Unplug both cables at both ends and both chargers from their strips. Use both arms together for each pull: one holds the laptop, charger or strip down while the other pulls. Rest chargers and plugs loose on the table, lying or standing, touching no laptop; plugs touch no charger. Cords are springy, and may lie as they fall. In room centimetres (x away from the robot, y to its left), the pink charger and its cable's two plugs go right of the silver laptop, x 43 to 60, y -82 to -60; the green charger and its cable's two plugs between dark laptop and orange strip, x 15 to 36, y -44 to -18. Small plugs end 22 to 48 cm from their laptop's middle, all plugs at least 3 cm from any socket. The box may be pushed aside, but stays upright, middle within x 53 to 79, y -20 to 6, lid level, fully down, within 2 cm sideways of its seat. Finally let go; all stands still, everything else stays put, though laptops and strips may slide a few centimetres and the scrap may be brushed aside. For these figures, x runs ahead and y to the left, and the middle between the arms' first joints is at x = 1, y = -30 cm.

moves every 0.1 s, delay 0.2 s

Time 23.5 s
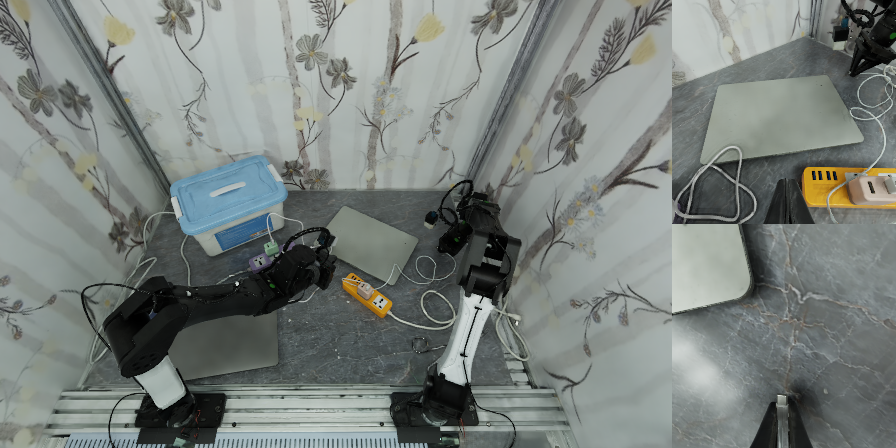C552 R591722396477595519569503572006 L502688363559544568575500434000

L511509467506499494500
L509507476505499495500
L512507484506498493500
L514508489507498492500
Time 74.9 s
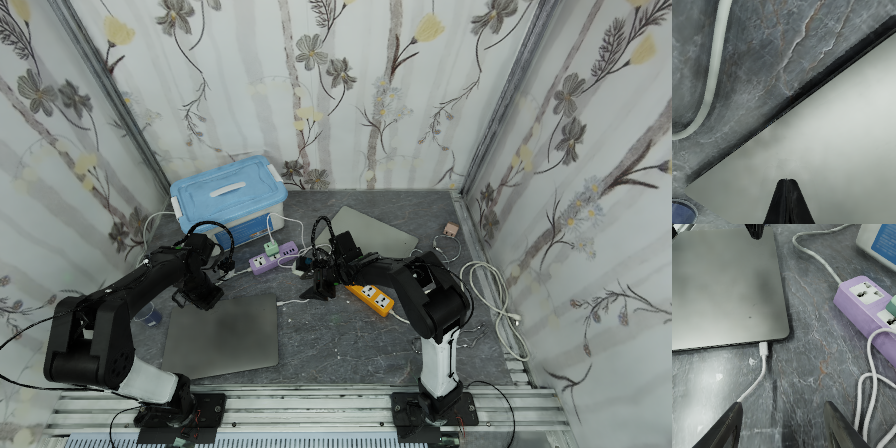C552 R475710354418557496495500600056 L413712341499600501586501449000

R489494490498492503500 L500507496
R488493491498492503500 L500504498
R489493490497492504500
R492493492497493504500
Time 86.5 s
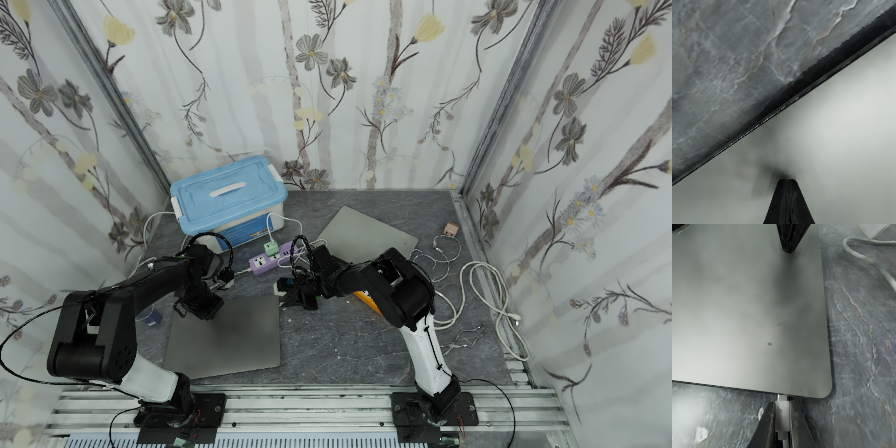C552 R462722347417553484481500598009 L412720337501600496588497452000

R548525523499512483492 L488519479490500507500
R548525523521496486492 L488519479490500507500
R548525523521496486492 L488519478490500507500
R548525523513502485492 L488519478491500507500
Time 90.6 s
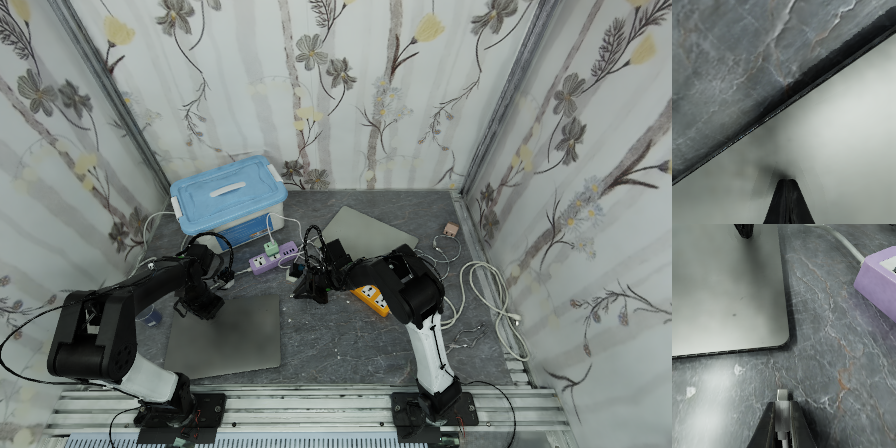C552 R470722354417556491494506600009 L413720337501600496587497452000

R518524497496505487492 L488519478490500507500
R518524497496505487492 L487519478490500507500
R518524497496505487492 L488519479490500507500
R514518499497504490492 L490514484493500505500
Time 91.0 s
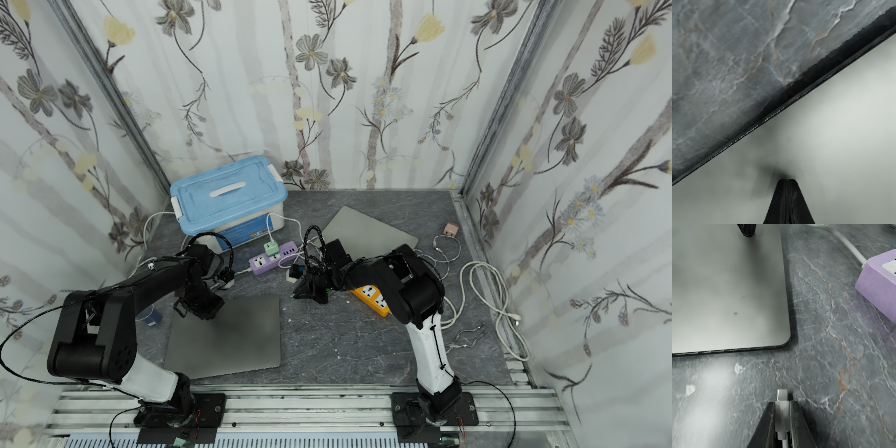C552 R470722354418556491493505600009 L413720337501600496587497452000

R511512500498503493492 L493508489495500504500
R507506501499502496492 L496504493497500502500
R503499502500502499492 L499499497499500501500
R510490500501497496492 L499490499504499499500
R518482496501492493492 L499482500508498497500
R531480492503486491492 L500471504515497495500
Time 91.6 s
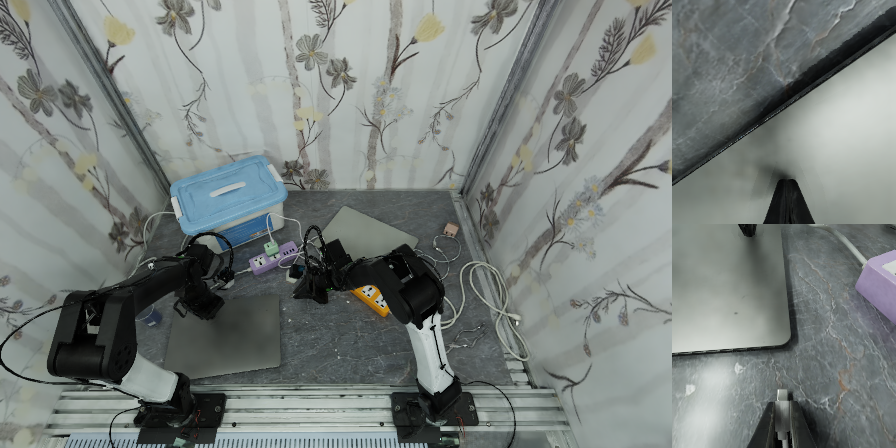C552 R471722354418557490491504600009 L412720337501600497588497452000

R540480487504482490492 L502462510521497493500
R533481487505483493492 L504469510517498493500
R529484485504483494492 L510473515518498492500
R526487484505482495492 L515477520520497491500
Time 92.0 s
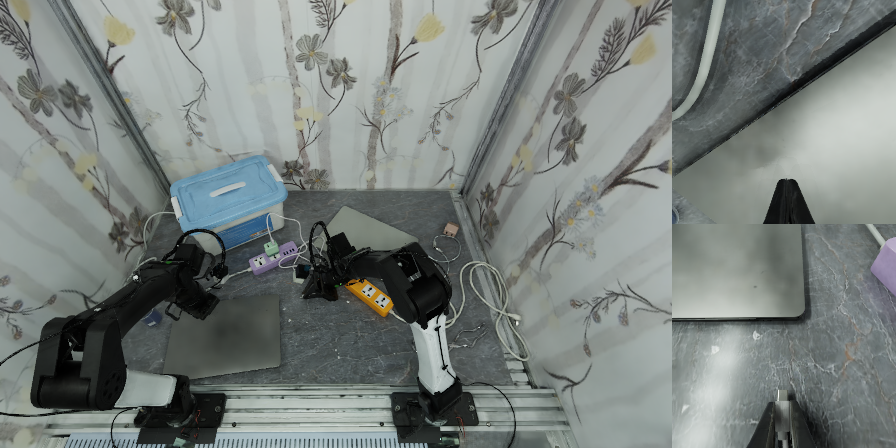C552 R481720352425564482481505598009 L412711338505599513589502454000

R521494488504486497492 L519479524524496489500
R517502493504491498492 L520479528528496489500
R511502497503495499492 L526482534529497488500
R506500498502497499492 L530483540530497488500
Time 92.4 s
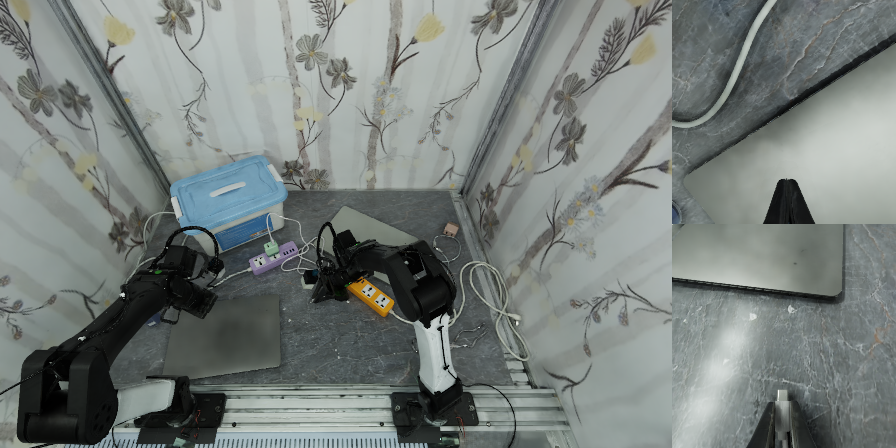C552 R487720349430567474468503595009 L415708341511595529591502458000

R505499497 L533481546532496488500
R504499498 L533478549534495487500
R504499498 L532474552536494487500
R504499498 L530471554537494488500
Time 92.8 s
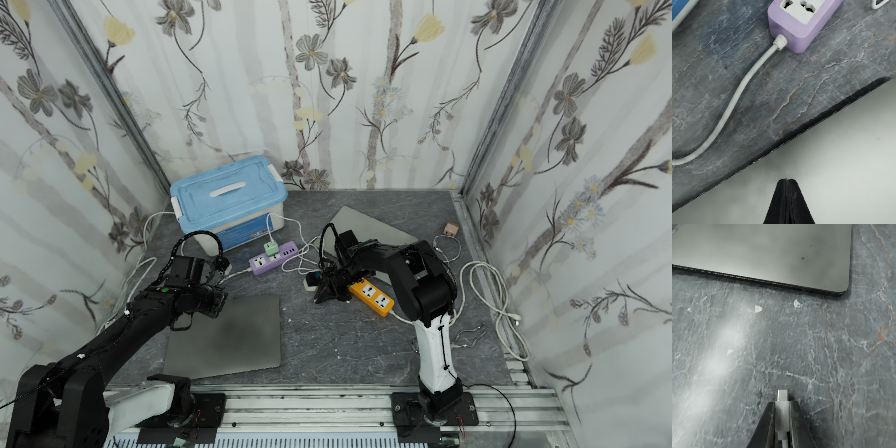C552 R487720349430567474466500594009 L424710348519586548592502461000

R504499498 L530468555538493488500
R502498499 L530468554537493487500
R501498500 L530465553538493487500
R500498501 L528461551538493486500
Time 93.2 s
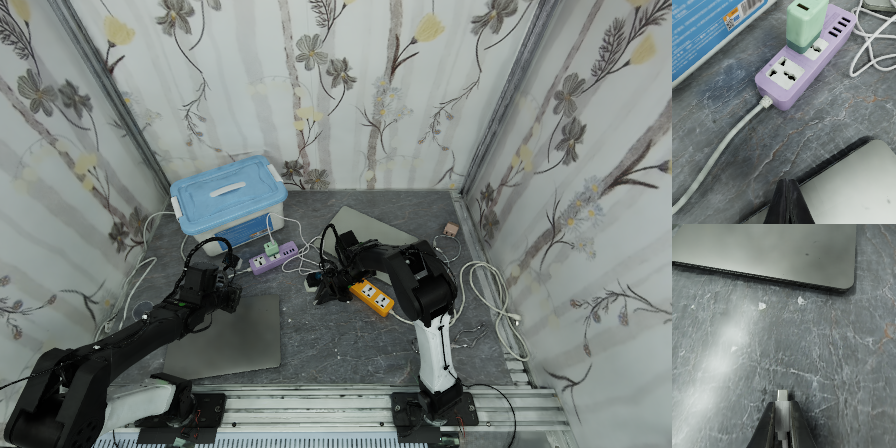C552 R488721348432568473465502594009 L433711358524570568593503464000

R500497501 L521458543533494488500
R499497501 L518456538531494488500
R499497502 L516455534529495489500
R499497502 L516463529526496490500
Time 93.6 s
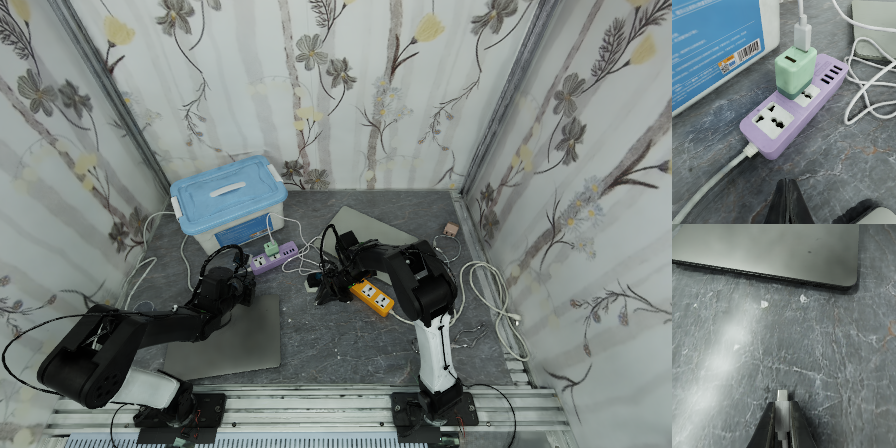C552 R489721348432568473465502594009 L441709368526549583595503469000

R499497502 L513467524523496491500
R499497502 L510466520521497492500
R499497502 L508467517519497493500
R499497502 L507471516518497493500
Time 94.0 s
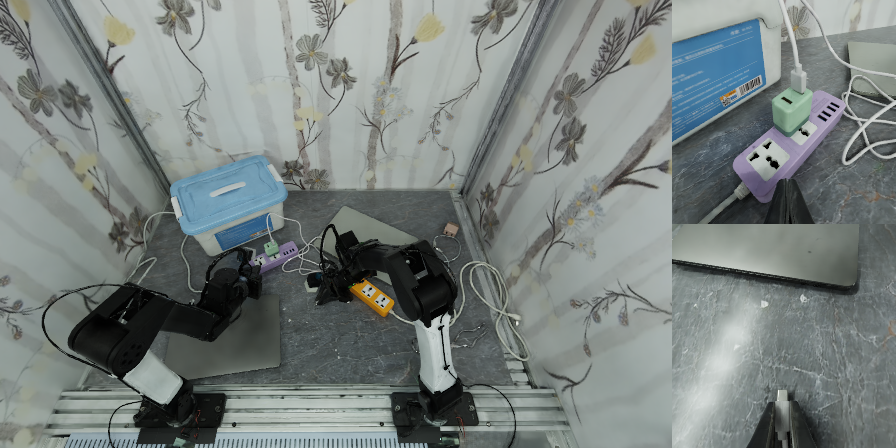C552 R489721348432568473465502594009 L444708373526539588596502471000

R499497502 L508476515517498494500
R499497502 L508479515516498494500
R499498501 L508476515517498493500
R499498501 L507472513516498494500
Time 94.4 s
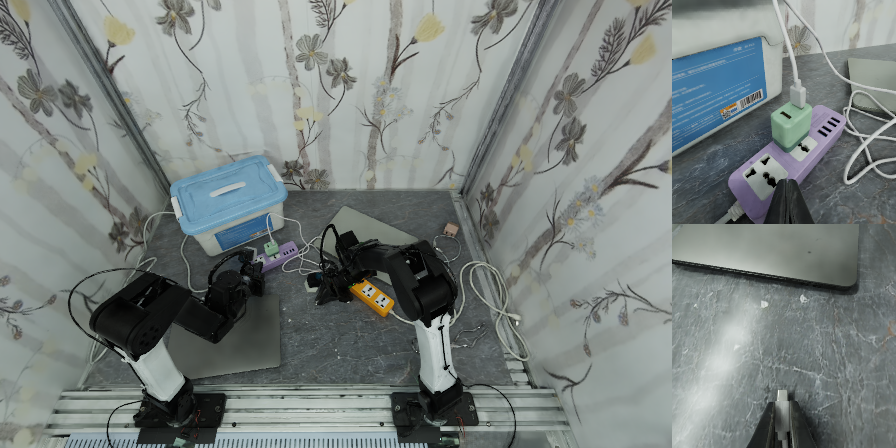C552 R489720348432568473465502594009 L445709375525532591596502473000

L506470512514499494500
L505469511513499495500
L505472510511500496500
L504476508510500496500
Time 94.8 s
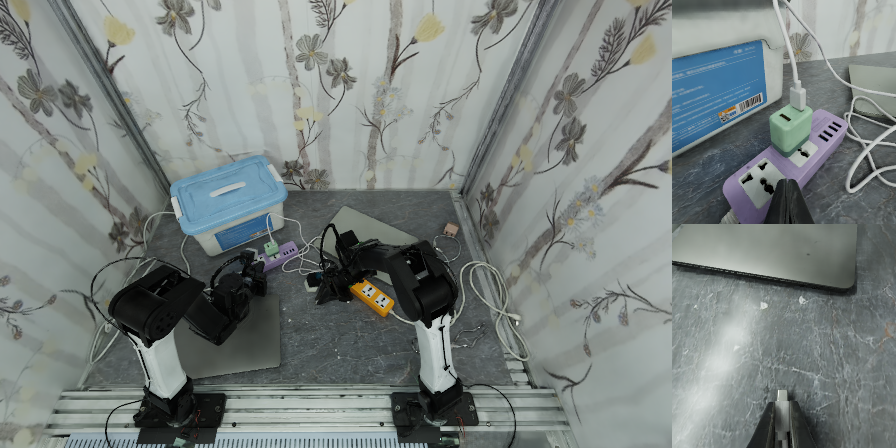C552 R488720348432568473465502594009 L446708376525527593597501474000

L504478508509500497500
L503481506507500497500
L502488504505500498500
L501494501
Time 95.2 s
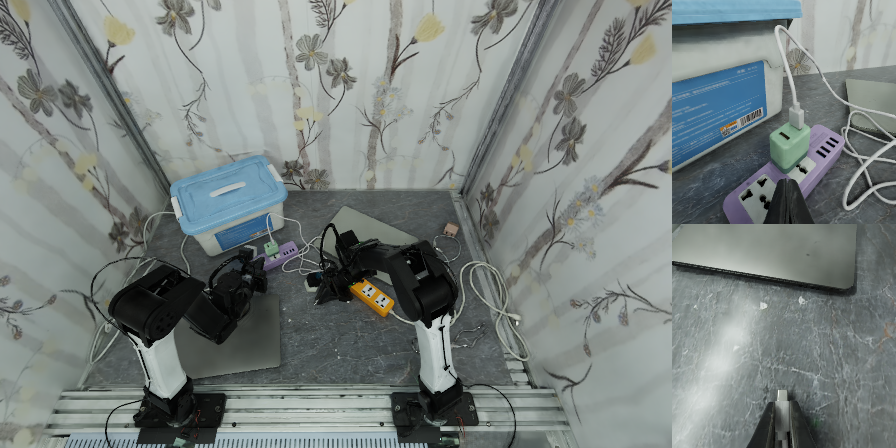C552 R488720348432568474465502594009 L446703378525520595597500474000

L501498500
hold
L501502500
L500503500
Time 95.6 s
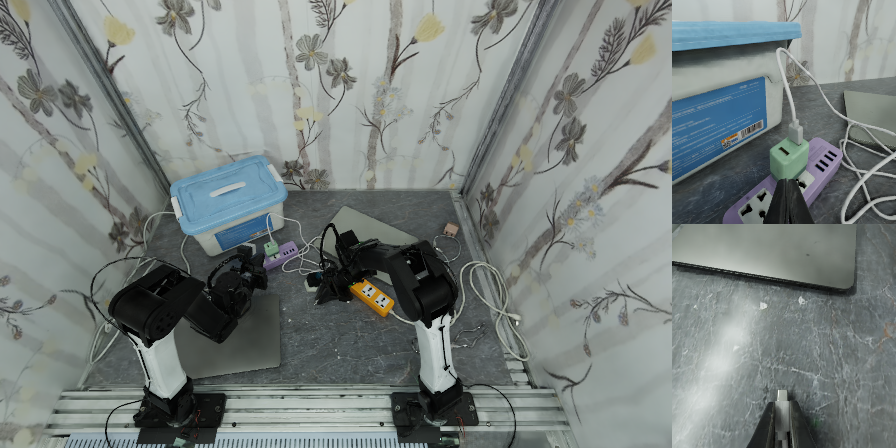C552 R488720348432568474465502594009 L447701379525516595597499475000

L500503500
L500502500
hold
hold
hold
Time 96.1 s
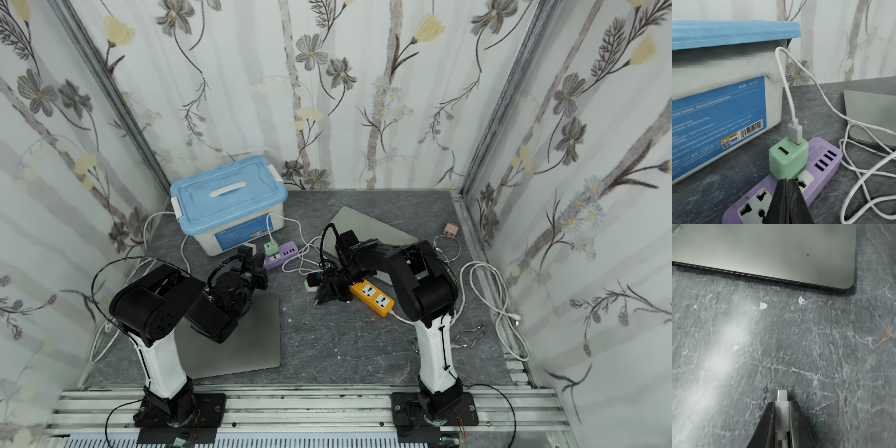C552 R488720348432568474465502594009 L447702379525517595597500474000

R500500500500500500521 L500502500499500501540
R500501500500500500521 L500501500499500501540
R500500500500500500516 L500501500499500501540
L500500499499500500524
L500499499500500500516
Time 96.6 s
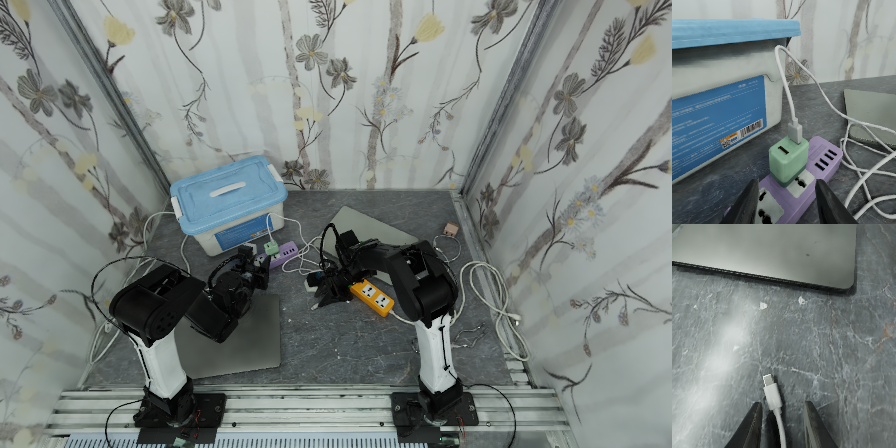C552 R488720348432568474465502594029 L447702379525518595597500474047

L500498500501500499505
L500497500
L500497500
L500497500
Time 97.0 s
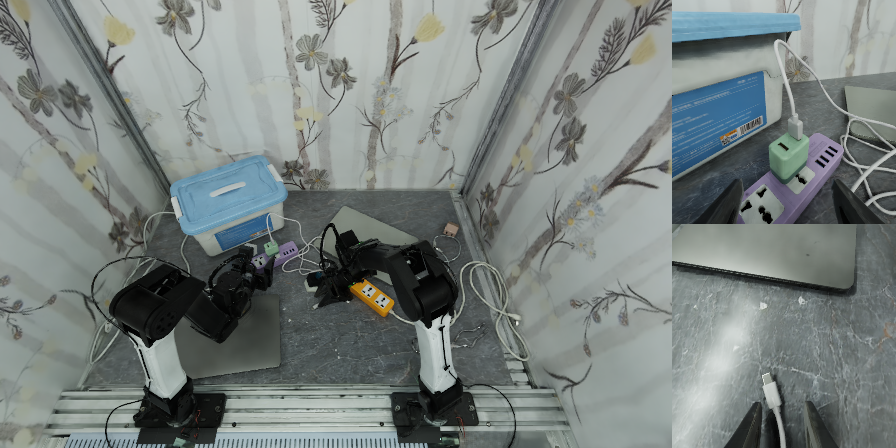C552 R488720348432568474465502594029 L447703379525519595597500474062

L500497500
L500497500
R502486501499501502500 L500498500
R505471502499502503500
R505471502499502503500
R505464502498503505500
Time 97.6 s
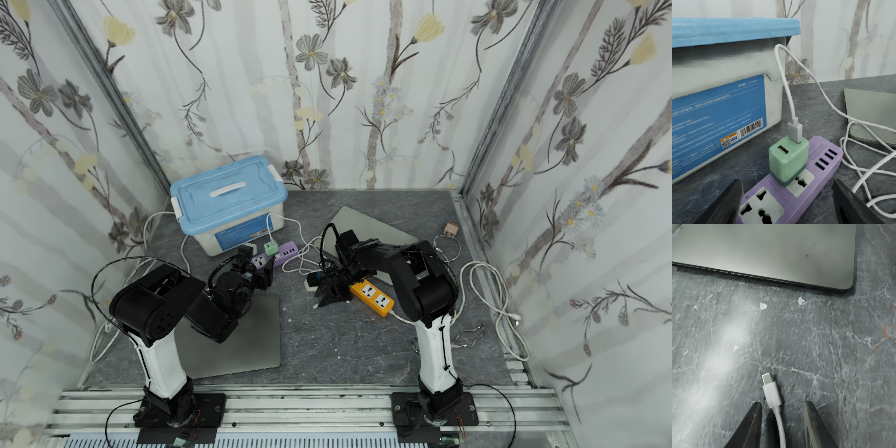C552 R489718349431568474466501594029 L447702379525517595597500474062

R504463500496503505500
R504459499494503506500
R503466498494502505500
R497469506493503507500 L502506505
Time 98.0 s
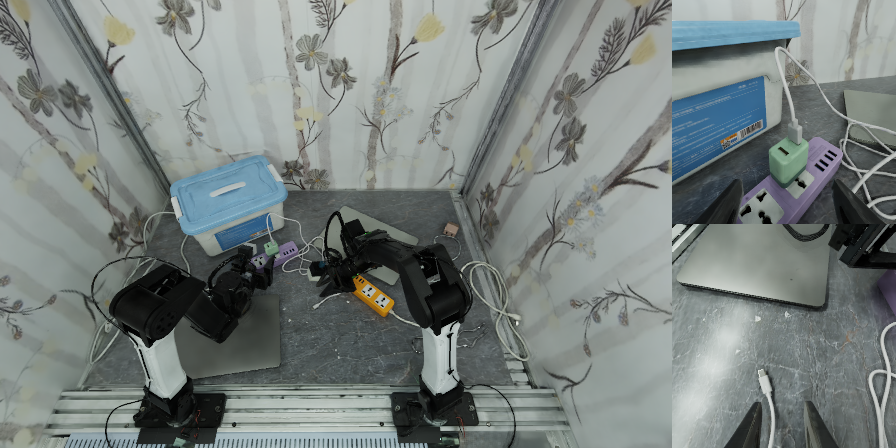C552 R490704352428566479470496595029 L447702379525517595597500474062

R492473513492503507500 L504511510499499501500
R488472522492504508500 L506515515
R491484516491503506500 L505511512
R489499517489503505500 L505508511
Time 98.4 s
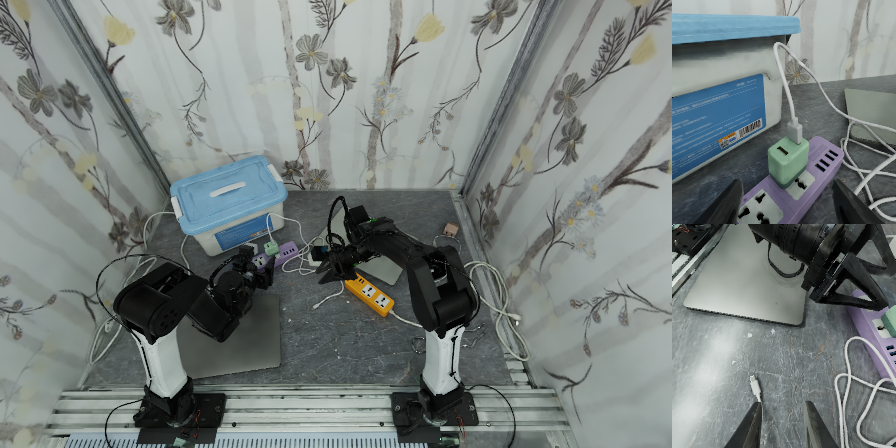C552 R488693358423562483472492596029 L448704381525518595597500475062

R486509520488503504500 L504506512
R480510530489504506500 L505508515
R484509524491503505500 L504508511
R483507525491503506500 L503507510
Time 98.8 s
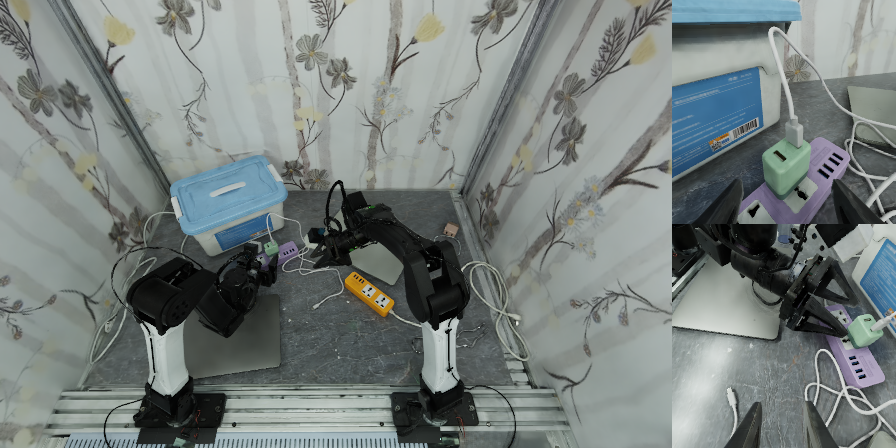C552 R484690367420558483476495597029 L449707384525518595597500475062

R481506529492503506500 L502507511
R478507536492503507500 L503507513
R483510526492502505500 L502507511
R482512524491503505500 L501507510
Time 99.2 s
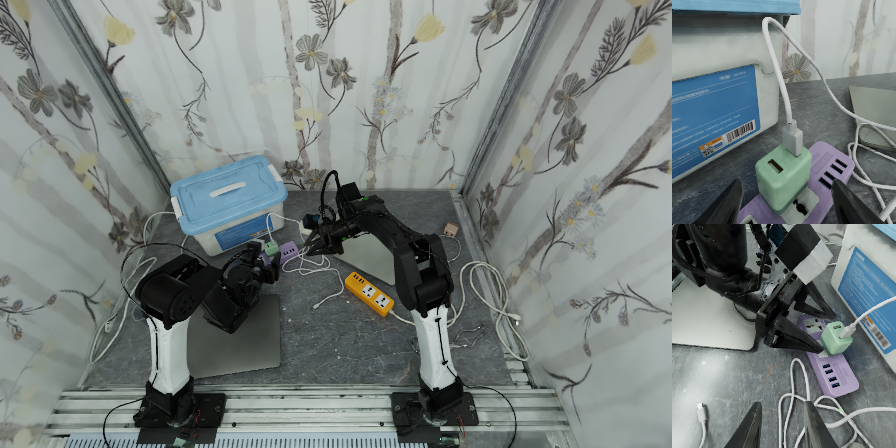C552 R479689377417553485480495598029 L451708387525517595597500475062

R482512523491503505500 L501508511
R479512526492503506500 L501509512
R481514524492502506500 L501510510
R486515515493501505500 L499510507
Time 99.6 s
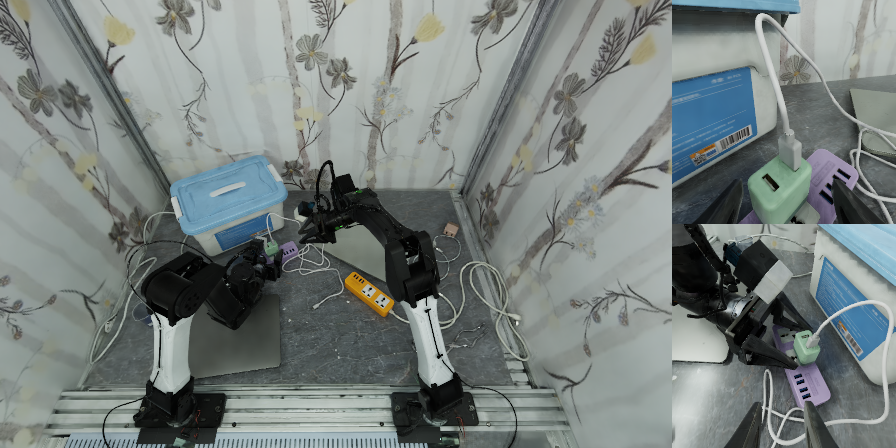C552 R474688388414549488485497599029 L452708390525516596597500475062

R485516508493501504500 L498509505
R484517503494500503500 L497508503
R482517502495500504500 L497508503
R481519501496499503500 L497508503
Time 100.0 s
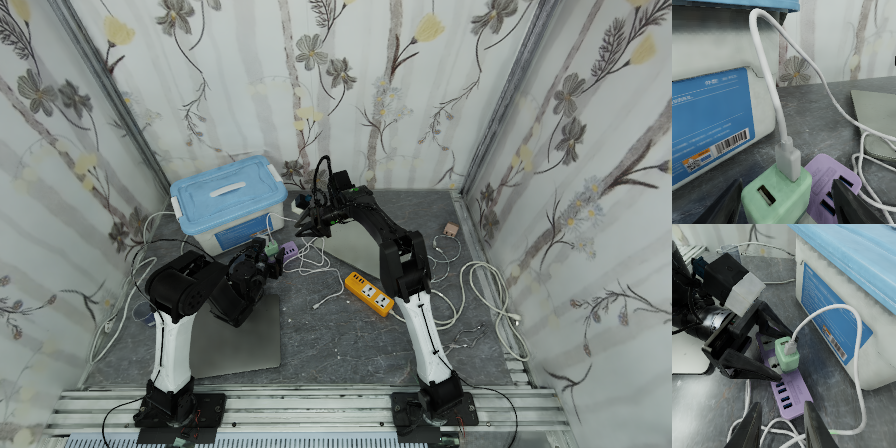C552 R472689391412547489487499599029 L452709391525516596597500475062

R481520500496499503500 L497508503
R483522499495499503500 L498508502
R484523500495499503500 L499506501
R485523500495499502500 L500504500
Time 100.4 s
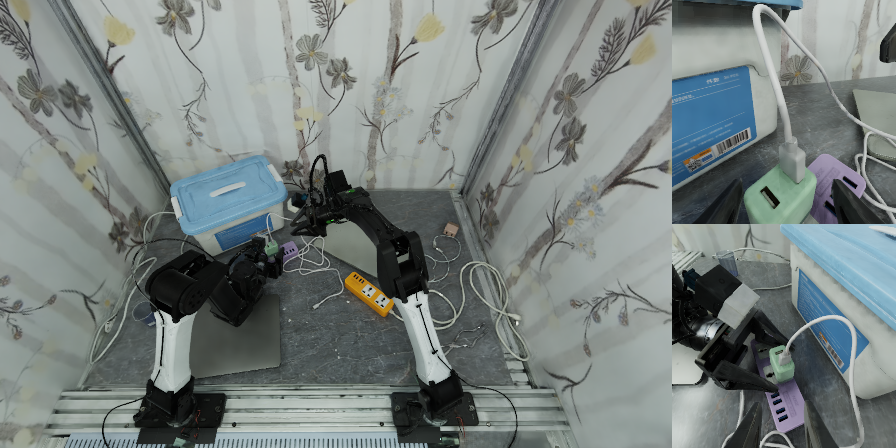C552 R468689392411545490488499599029 L452710392524517596597500475062

R487524499495498502500
R489523498496498501500
R491519498497498502500
R492515498497498502500
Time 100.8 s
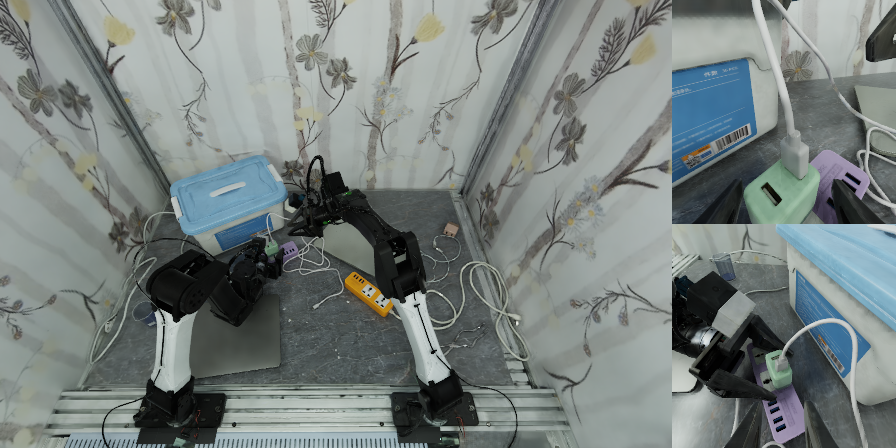C552 R466691393411545490489500599029 L452711392525518595597500475062

R493515498497498502500
R493516497497498501500
R494515497497498501500
R496512497
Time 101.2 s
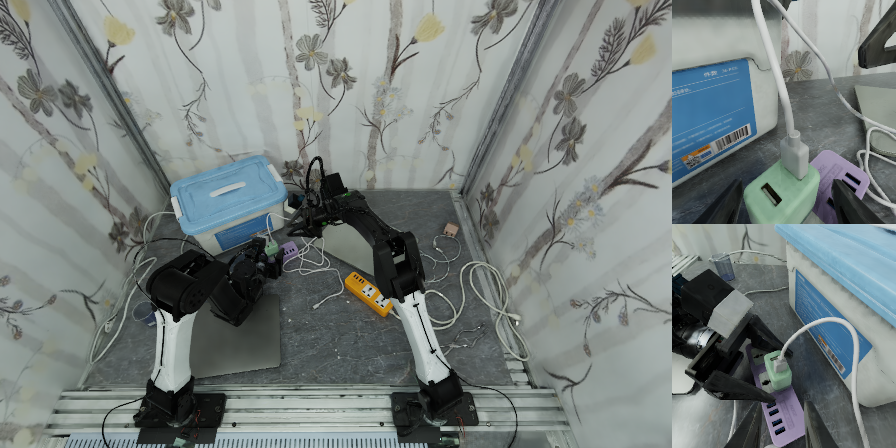C552 R465692393411544490489500599029 L452711392525518595597500475062

R498506498
hold
hold
hold
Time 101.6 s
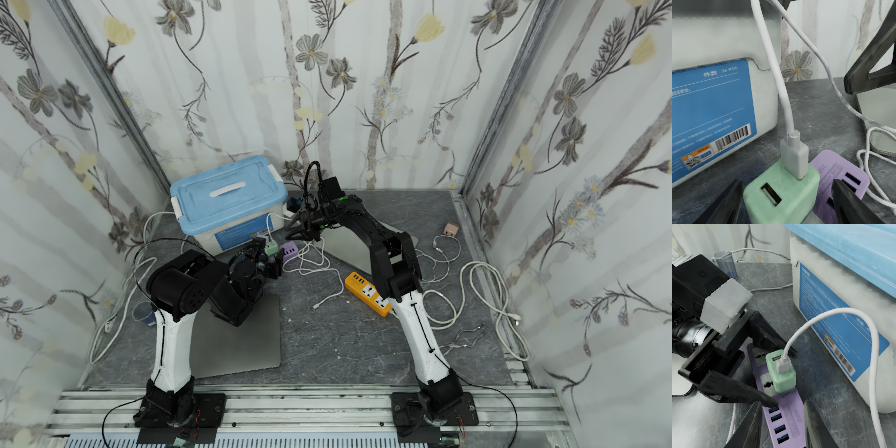C552 R463695392410543488487502599029 L452711392525518595597500475062

hold
hold
hold
hold
hold
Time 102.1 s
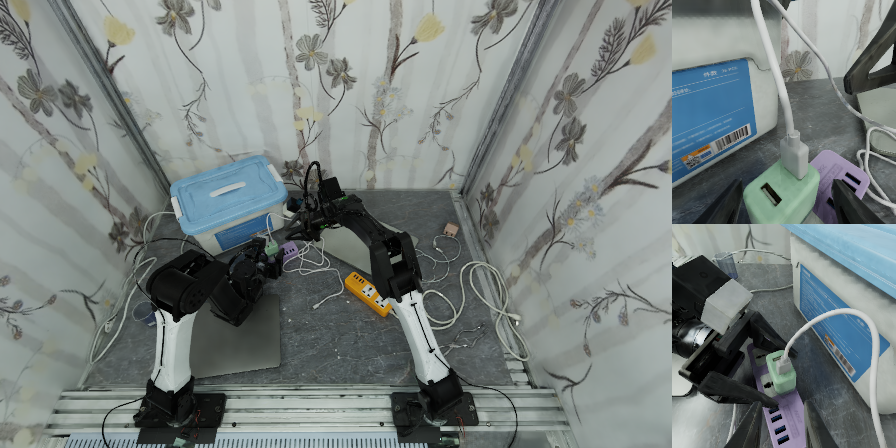C552 R463695392410543487487502599029 L452711392525518595597500475062

hold
hold
L499500500500500500460
L499500500500500500460
R490503500 L499501500500500500460
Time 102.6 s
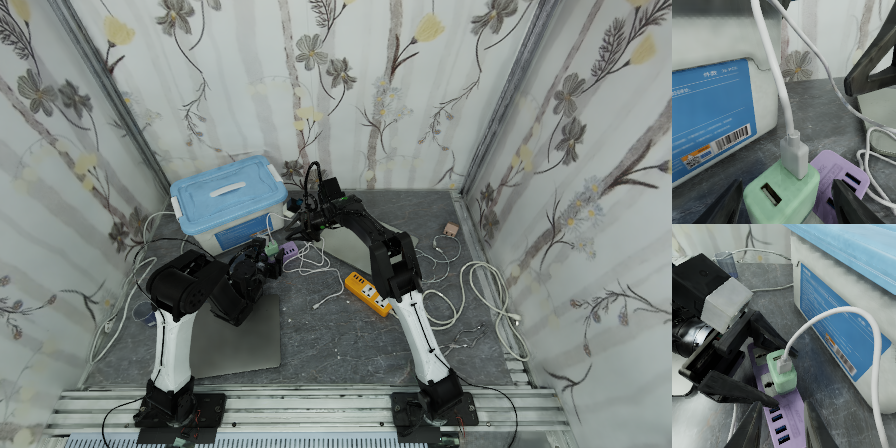C552 R464695392410543487487503599029 L451710392524518595597501475044

R481507499 L500501500499500500460
R481507499 L500500500499500500460
R478509499 L500503499499500500460
R479508502 L499505499498500500490
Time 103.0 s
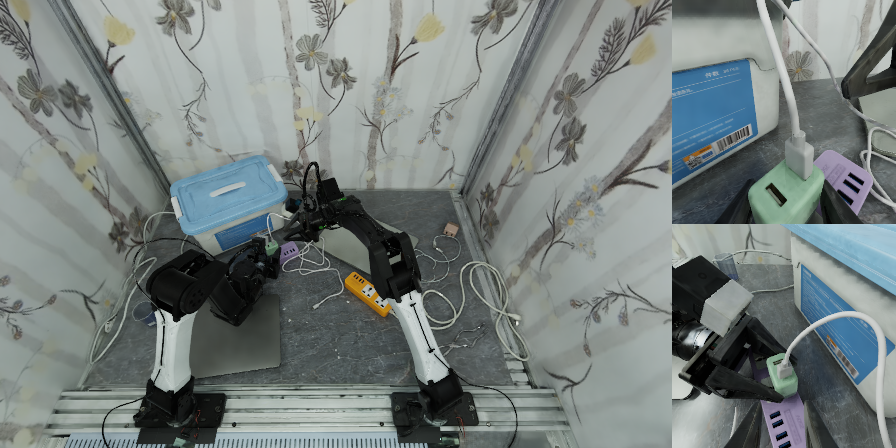C552 R461696391410542486487504599029 L451710392524518595597501475043

R485505506503502499500 L499505499
R486505508504502499500 L499507498497500501490
R487503508504502499500 L499508498497500501490
R487503508504502499500 L499509498496500501490
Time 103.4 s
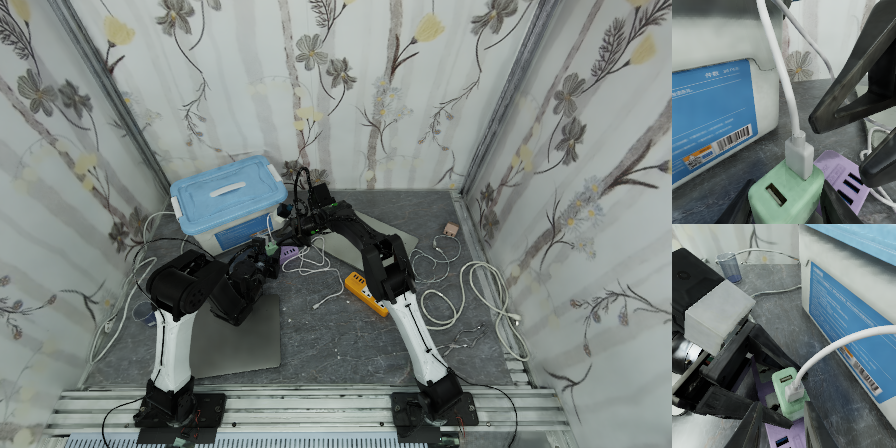C552 R456699389411542484485506599029 L451710392524518595597501475043

R489503507504502499500 L499509498496500501490
R490503506504502499500 L499509498496500501490
R490503506504502499500 L499509498497500501490
R489504506503502500500 L499509498497500501490
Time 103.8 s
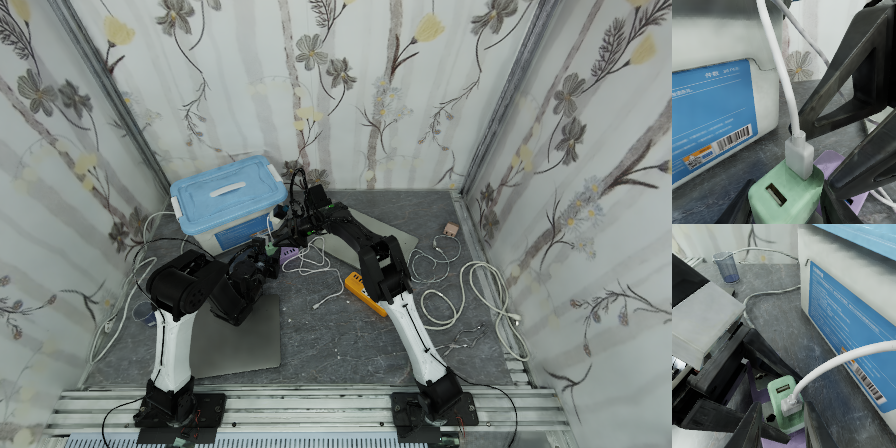C552 R453700389411542484485505599029 L451710392524518595597501475043

R488505506503502499500 L499509498497500501490
R491504507503502499500 L499509498497500501490
R492503506503502499500 L499509498497500501490
R494501506504502499500 L499508498497500501490
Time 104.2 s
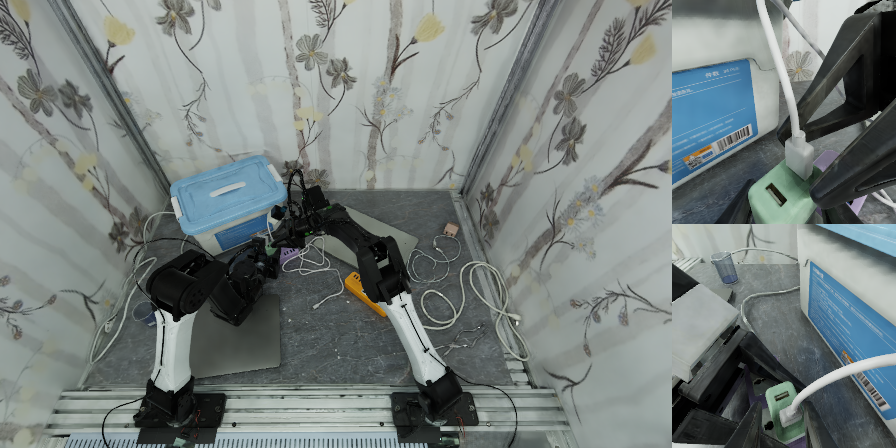C552 R451701389411542485486505599029 L451710392524518595597500475043

R496500507504502500500 L499508498497500501490
R497500507504502499500 L499508498497500501490
R497500506503502499500 L499508498497500501490
R497501505503502499500 L499507498
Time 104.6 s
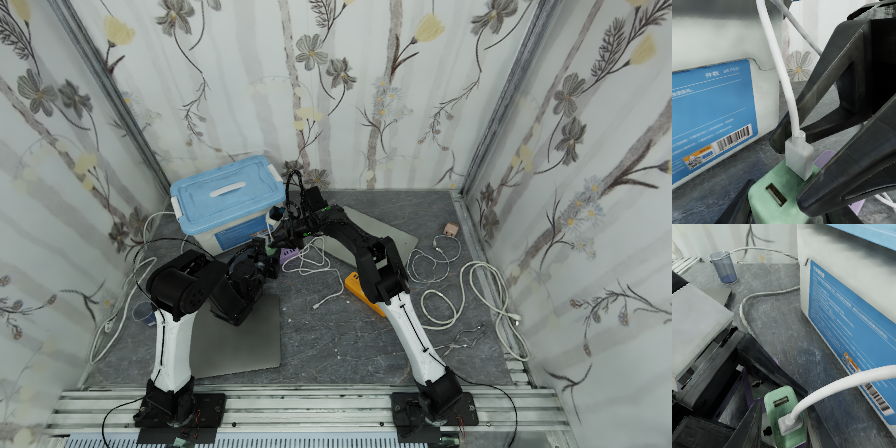C552 R451701389411542485486505599029 L451710392524518595597500475043

R498500504 L499506498
R498500502 L499506498
L499506498
L499506498
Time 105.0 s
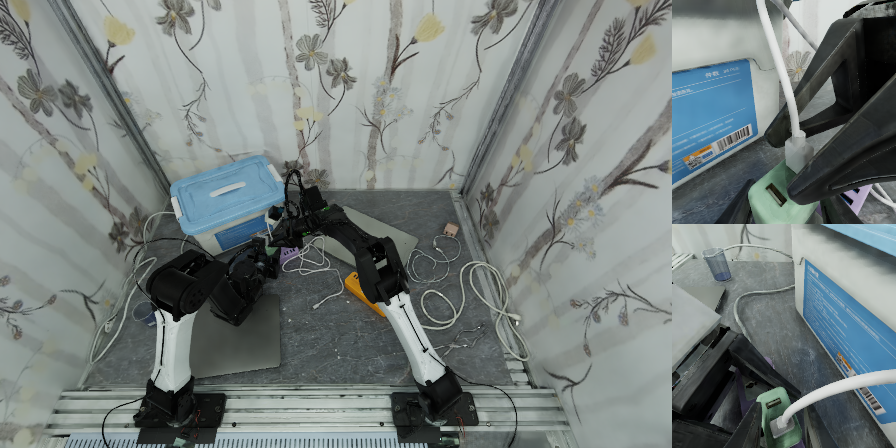C552 R450702390411543488488503599029 L451710392524518595597500475043

L499506498
L499506498
R500500499499500500471 L499512497496500502490
R500500498500500500471 L498517495494500503490
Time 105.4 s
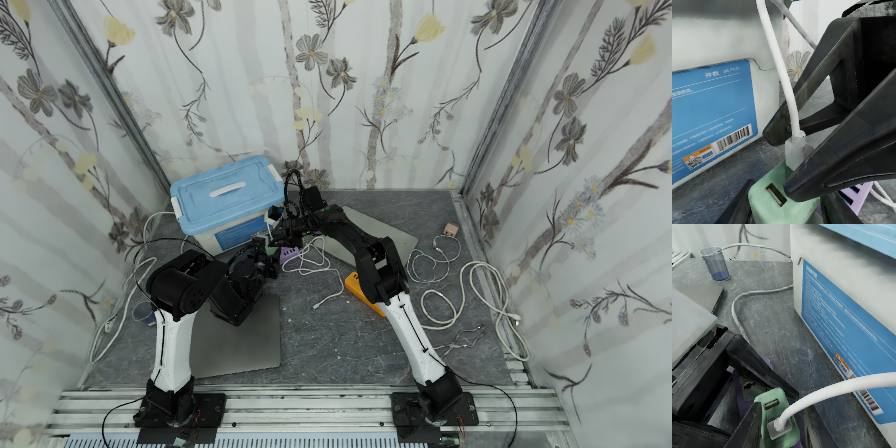C552 R450701391411544488488502599029 L451710392524518595597500475043

R500500499500500501487 L498522494492500504490
R501500500500500500487 L498527493490500504490
R500498500497501500487 L498527493490500504490
R500496500494503499490 L498526492491500504490
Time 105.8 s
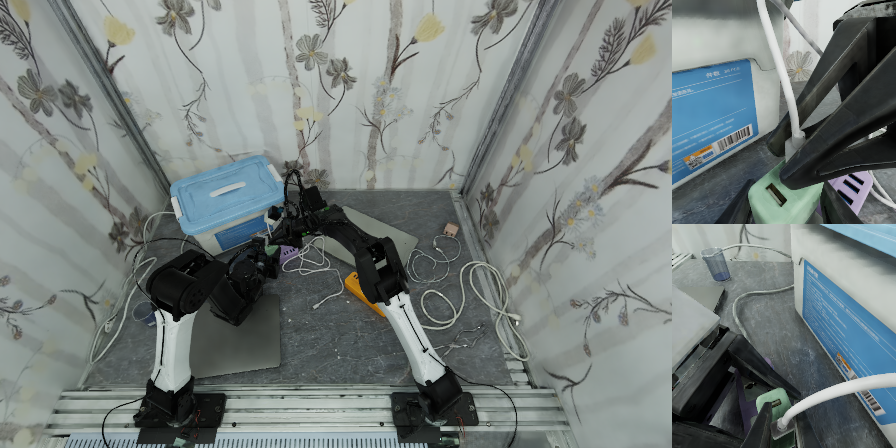C552 R450702390411543488488503599014 L451710392524518595597500475043

R499494500497501502490 L498526492491500504490
R498492500501499505490 L498526492491500504490
R498490500506497503490 L498526492491500504490
R498489500509495501490 L498526492491501504490
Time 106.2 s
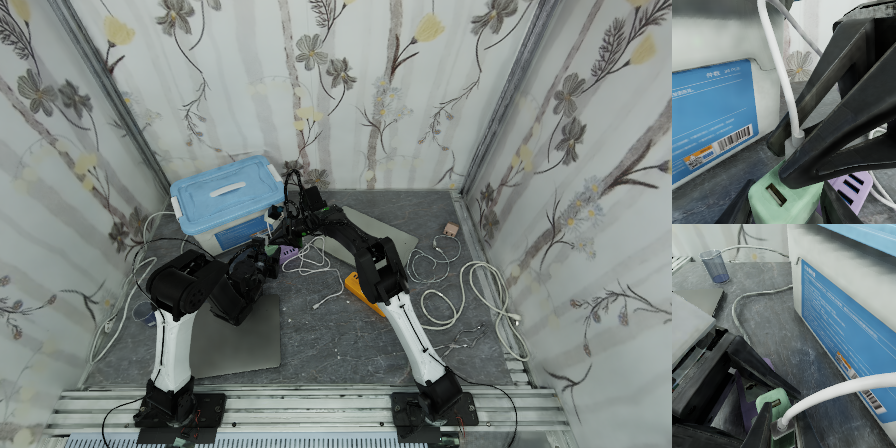C552 R450702391410543488489505599014 L451710392524518596597500476043

R498487500505497497490 L499526492491501504490
R498485500500500495490 L499526492491501504490
R499484500497502498490 L499526491490501504490
R499483500494503502490 L500527491490502505490
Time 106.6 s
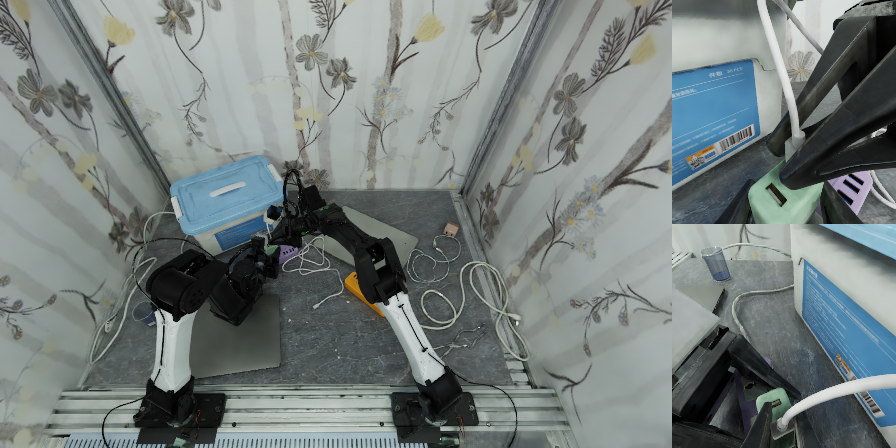C552 R449701391412545487488504599014 L451710393523518596597500476043

R499481500498501506490 L500527491491502505490
R499479500502498509490 L500526491491502505490
R500478499507496506490 L501526490491502505490
R500478499510495502490 L501526490491502505490
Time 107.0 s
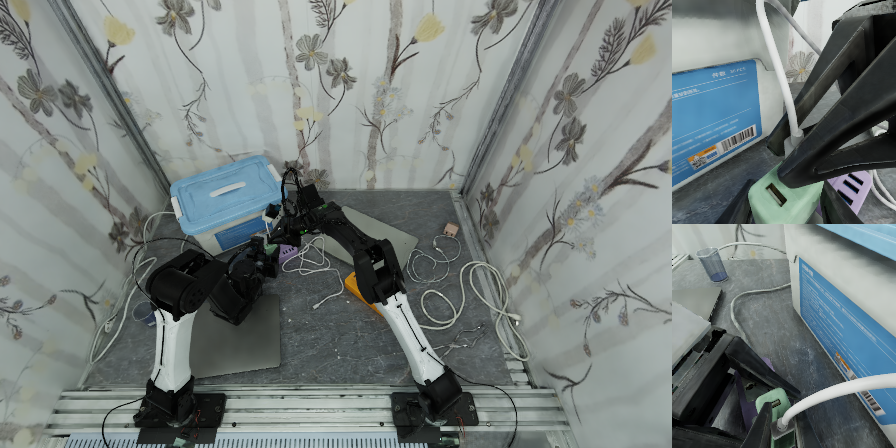C552 R449701391411544487489506599014 L450710393523518596597500477043

R500477500506498499490 L501526490491502505490
R500476500502500497490 L501526490491502505490
R501475500497501501490 L501527490491502505490
R501475500495503504490 L501526490491502505490
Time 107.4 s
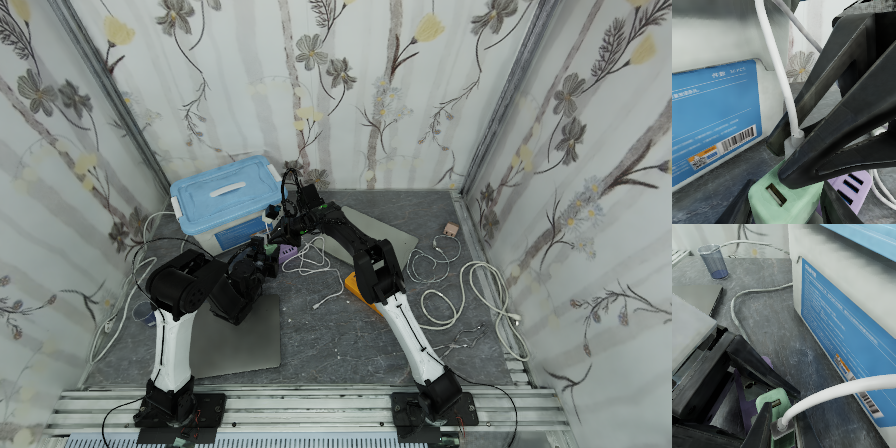C552 R449701391413547488488504599014 L450710393523518596597500477043

R501474500499501508490 L501527490491502505490
R501473500503498510490 L501527490491502505490
R500473500507496507490 L501527490491502505490
R500473500510495504490 L501527490491502505490
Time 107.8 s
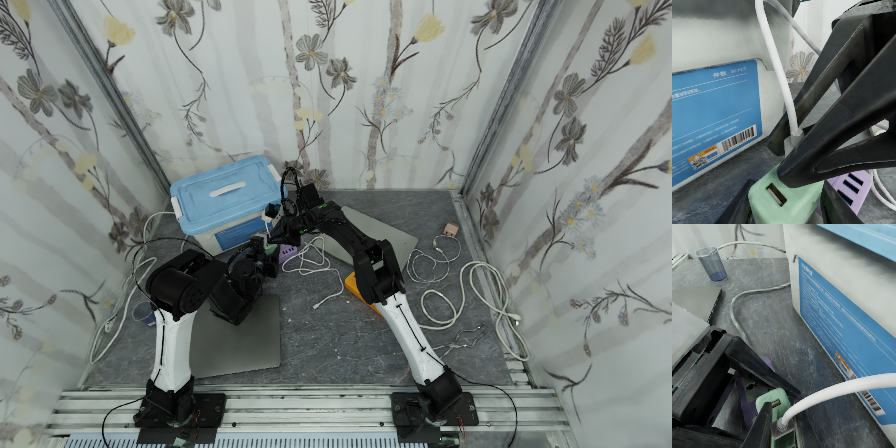C552 R449701391412545488489506599014 L450710393523518596597499477043

R500472500507497501490 L501527490491502505490
R500472501502499498490 L501526490491502505490
R500471501498501502490 L501527490490502505490
R501471500496502505490 L501527490490502505490
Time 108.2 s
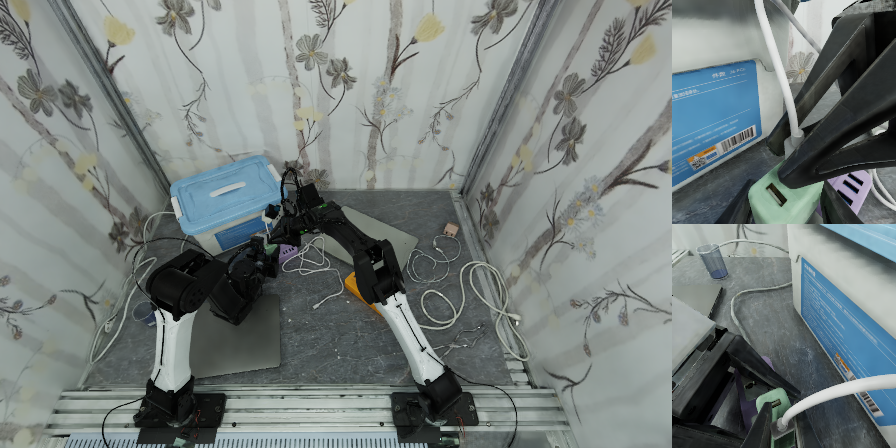C552 R449701391413548487488505599014 L450710393523517596597499477043

R502471500500501507490 L501527490490502506490
R501470500504498506490 L501527489490502506490
R501470500505498506490 L502527489490502506490
R501470500504498505490 L502527489490502506490
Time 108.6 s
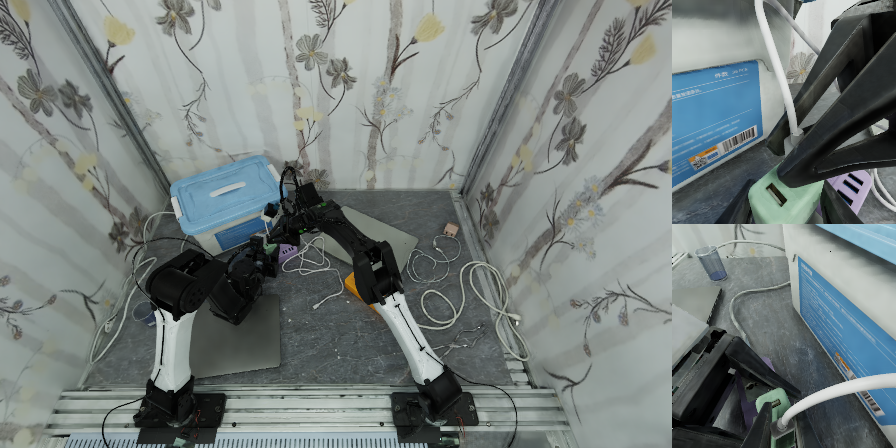C552 R448701392413547487490507599014 L450710393523517596597499477043

R501470500504498505490 L501527490490502506490
R501470500504498505490 L500527490490502506490
R501470500504498505490 L500527490490502506490
R501470500504498505490 L501527489490502506490
R501471500504498505490 L502527489490502506490
